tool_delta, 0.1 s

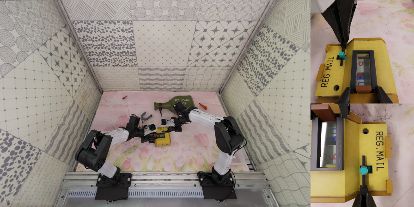R 105 811 423, -49 87 -5, -8 1 100, 8. L -3 803 374, 86 51 8, 8 1 -100, 34. Camera 882, 0 77 63, 100 0 0

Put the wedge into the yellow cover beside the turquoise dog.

R500500500500500500512 L472509503498490492466
